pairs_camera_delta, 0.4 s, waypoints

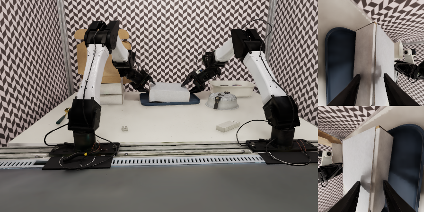R 145 -92 1215, -74 50 44, 66 68 33, 48. L -46 -101 1200, 63 40 66, 65 -75 -16, 48. Camera 340, 0 -95 -30

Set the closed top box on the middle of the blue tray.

R: position x=-29 y=-16 z=-17 rotation rx=+1.0 ry=-6.3 rz=+2.9 grip=-1 | L: position x=+26 y=-15 z=-19 rotation rx=+3.0 ry=+5.3 rz=-1.7
